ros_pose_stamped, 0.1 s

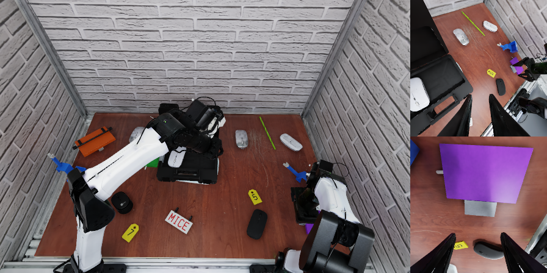R 203 -390 67, 6 2 -100, -100 5 -6, 75. L 329 -89 261, 30 -53 -80, -58 -76 28, 32. Camera -119 -43 881, 63 -1 -77, 0 -100 2
right_pose: {position: {x: 0.2026, y: -0.3902, z: 0.0672}, orientation: {x: -0.690, y: 0.723, z: -0.014, w: 0.031}}
right_gripper: {position: 0.0750}
left_pose: {position: {x: 0.3292, y: -0.0888, z: 0.2609}, orientation: {x: 0.910, y: -0.265, z: 0.229, w: 0.222}}
left_gripper: {position: 0.0316}

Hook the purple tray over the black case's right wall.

right_pose: {position: {x: 0.1999, y: -0.3970, z: 0.0753}, orientation: {x: -0.691, y: 0.722, z: 0.007, w: 0.039}}
right_gripper: {position: 0.0752}
left_pose: {position: {x: 0.3291, y: -0.0886, z: 0.2608}, orientation: {x: 0.910, y: -0.265, z: 0.228, w: 0.222}}
left_gripper: {position: 0.0312}
